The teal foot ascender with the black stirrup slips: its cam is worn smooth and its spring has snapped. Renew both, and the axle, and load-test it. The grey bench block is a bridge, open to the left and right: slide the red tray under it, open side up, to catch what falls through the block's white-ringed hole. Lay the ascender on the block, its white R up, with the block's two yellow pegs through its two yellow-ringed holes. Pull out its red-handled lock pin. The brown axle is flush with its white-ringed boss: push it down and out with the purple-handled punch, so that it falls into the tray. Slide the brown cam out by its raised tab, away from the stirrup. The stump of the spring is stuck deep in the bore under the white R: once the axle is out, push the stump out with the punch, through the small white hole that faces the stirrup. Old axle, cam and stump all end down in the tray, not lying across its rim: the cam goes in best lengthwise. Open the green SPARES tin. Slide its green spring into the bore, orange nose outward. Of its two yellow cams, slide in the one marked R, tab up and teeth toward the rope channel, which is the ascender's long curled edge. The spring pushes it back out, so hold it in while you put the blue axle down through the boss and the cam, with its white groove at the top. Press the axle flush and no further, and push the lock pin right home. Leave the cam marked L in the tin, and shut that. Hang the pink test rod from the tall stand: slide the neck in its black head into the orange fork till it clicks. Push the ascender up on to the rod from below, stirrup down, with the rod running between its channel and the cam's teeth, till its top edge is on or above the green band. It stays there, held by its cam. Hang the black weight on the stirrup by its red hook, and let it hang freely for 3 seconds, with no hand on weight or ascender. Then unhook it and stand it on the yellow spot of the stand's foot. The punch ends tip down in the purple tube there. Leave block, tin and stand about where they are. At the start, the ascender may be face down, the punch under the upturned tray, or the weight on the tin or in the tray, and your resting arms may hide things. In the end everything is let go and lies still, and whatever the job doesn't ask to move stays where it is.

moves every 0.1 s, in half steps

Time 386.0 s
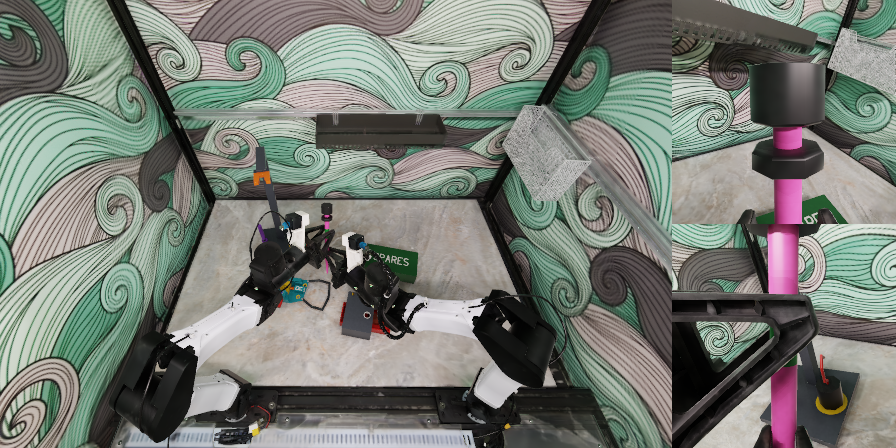C551 R494665361433502574572527564012 L496651368568495573570476433023

L500500500500500500466
L500502500500500500487
L498502501500498500489
L500502500500498500489
L500502500500498500489
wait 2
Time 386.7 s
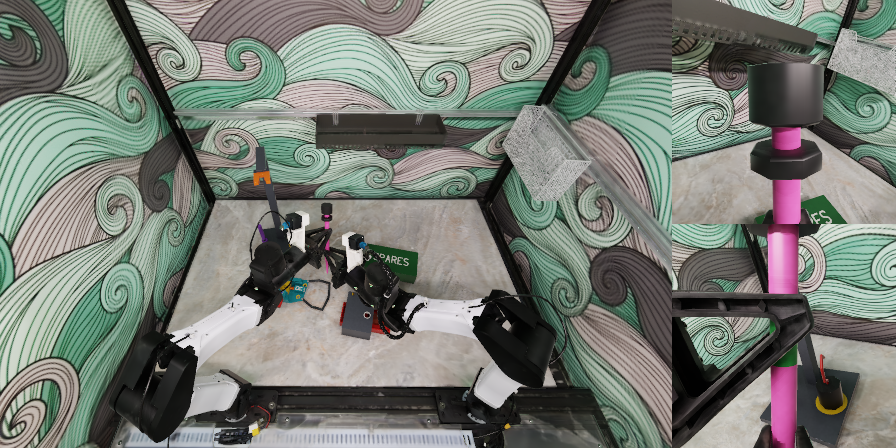C551 R494665361433502574572527564012 L496651367568495573570475433011

hold
hold
R501500502500502500523
R501500502500502500523
